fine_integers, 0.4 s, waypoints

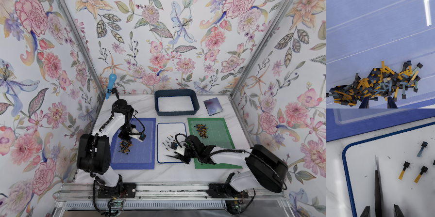R 188 -23 42, 20 66 -72, 96 -27 1, 24. L 276 265 90, -1 -1 -100, -94 33 0, 20. Camera -138 65 873, 64 -1 -76, 0 -100 1
18832,-2341,4151,-20428,-15549,-8327,2433,27623,26521,9034,18079,-25583,55,2015

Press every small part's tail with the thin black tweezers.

18259,-2055,4153,-19955,-15869,-7883,2393,27623,26593,9034,18159,-25558,2,2108
